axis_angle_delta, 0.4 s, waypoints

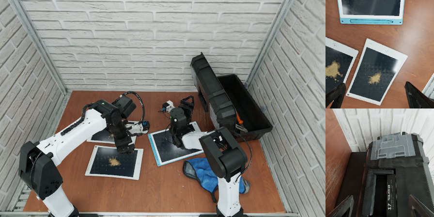R 492 -191 174, 90 -43 -7, 7 -2 100, 80. L 281 93 159, 5 -17 -98, -95 -31 1, 89. Camera -122 -52 885, 63 0 -77, 0 -100 1

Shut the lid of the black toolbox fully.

right position: 1.0 -3.7 -3.9; rotation: -0.63 -0.54 -0.56 9.5; gripper: 8.0
left position: 0.0 0.0 0.0; rotation: 0.28 0.00 -0.96 0.1; gripper: 9.0
